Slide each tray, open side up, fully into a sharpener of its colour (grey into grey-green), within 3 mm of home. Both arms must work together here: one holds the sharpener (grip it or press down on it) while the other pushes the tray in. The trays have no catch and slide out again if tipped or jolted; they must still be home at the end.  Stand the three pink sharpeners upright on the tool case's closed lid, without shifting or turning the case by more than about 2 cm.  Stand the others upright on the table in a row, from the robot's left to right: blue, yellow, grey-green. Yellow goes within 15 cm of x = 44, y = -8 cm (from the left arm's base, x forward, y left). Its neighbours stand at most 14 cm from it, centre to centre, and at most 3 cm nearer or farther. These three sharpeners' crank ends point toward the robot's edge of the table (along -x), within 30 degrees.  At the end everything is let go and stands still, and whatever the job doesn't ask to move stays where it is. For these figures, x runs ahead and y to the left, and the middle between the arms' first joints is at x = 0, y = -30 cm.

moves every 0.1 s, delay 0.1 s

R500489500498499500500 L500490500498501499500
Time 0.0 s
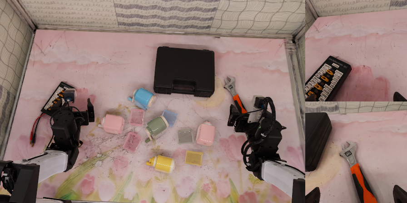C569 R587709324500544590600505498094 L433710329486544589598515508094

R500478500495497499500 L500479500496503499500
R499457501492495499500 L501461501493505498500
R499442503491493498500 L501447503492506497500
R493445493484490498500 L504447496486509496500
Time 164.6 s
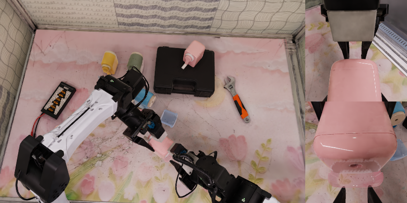C569 R520695275440565547562501578029 L509684284565558450439500421054

R489491508
R489490508
R490490507
R492490506
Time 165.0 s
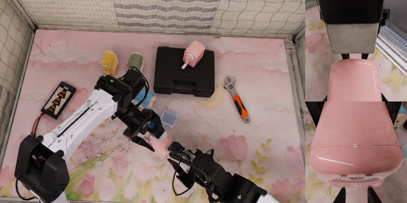C569 R519695276440565547562501578029 L509684284564558450439500421054

R494491505
R495491504
R495492504
R495492504
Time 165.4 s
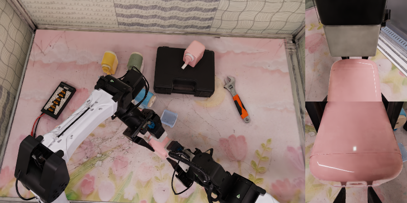C569 R518694276440564547562501578029 L509684284564558450439500421054

R496493503
R496494502
R497493502
R497494502
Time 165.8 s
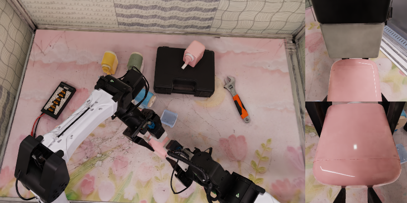C569 R518694276440565547562501578029 L509684284564559451439501421054

R497494502
R497495502
R497495502
R498496501
R498496501
R498496501
R498497501
R498497501
R498497502
R498497502
R498497501
R498497501
R498497501
R498497502
R498497501
R498497501
R504497497
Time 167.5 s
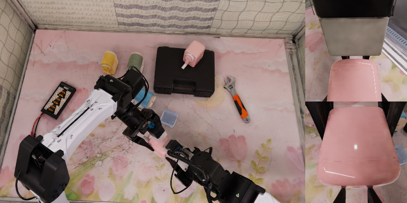C569 R517694277439564547562501579029 L509684285564559451439501421054

R510497494
R519496485500503500500 L502499502500498499490
R528499477499505498500 L504499505499495499490
R524509477495512492540 L508501513500491499490
R518526479489519485540 L509502521501487499490
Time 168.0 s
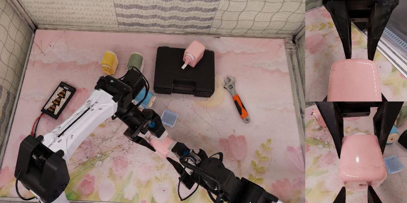C569 R518682274432553552562502578037 L510684284566556450440499420054

R513539486484525479530 L512501530502481498490
R512539494484529478509 L514500536503477498490
R518535499487528480505 L517496542504474497490
R520529499490525482500 L520489548507472495490
